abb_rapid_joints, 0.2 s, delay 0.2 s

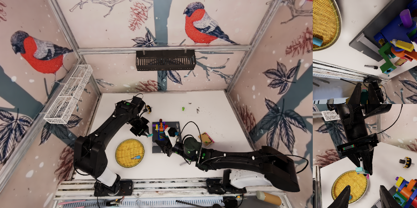R joints 66 74 30 36 9 10, 193 51 223, 55 82 -15, 81 -56 -15, 41. L joints -24 91 79 -73 25 -69, 244 122 178, -10 -42 -90, 71 -66 22, 12. Camera -119 63 883, 64 0 -77, -2 -100 -1
T_ROB_R: MoveAbsJ [65.5,74.3,30.2,35.7,8.9,9.6], vmax, fine, tool0;
T_ROB_R: g_MoveTo 40.6;
T_ROB_L: MoveAbsJ [-23.8,91.0,79.1,-73.2,25.0,-68.7], vmax, fine, tool0;
T_ROB_L: g_MoveTo 11.5;

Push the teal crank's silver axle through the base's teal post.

T_ROB_R: MoveAbsJ [64.4,75.6,29.9,40.4,4.7,1.9], vmax, fine, tool0;
T_ROB_R: g_MoveTo 40.8;
T_ROB_L: MoveAbsJ [-23.8,91.1,79.1,-73.3,25.0,-68.7], vmax, fine, tool0;
T_ROB_L: g_MoveTo 0.0;
